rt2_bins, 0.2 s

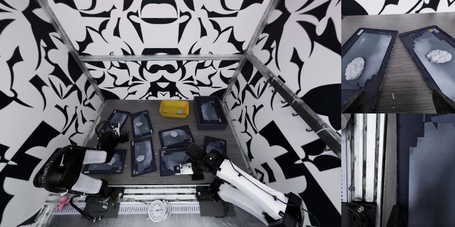R 87 -161 96, -5 30 -95, 100 9 -2, 2. L 374 295 52, 88 -3 -47, -4 -100 -2, 94. Camera -49 -55 801, 62 -1 -78, -1 -100 1

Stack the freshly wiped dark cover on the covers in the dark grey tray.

0 128 128 128 128 128 128 255 128 128 128 128 128 128 0
